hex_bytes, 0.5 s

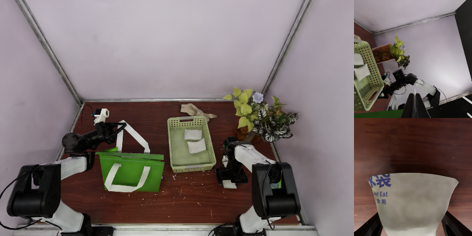R 231 863 316, 1 98 -18, 100 0 3, 76. L -221 606 456, 91 -18 37, -7 -96 -29, 3. Camera 885, -1 77 63, 100 1 0

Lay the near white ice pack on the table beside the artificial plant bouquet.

7496BB4AB8F5A5169597B800800800800800800FFF
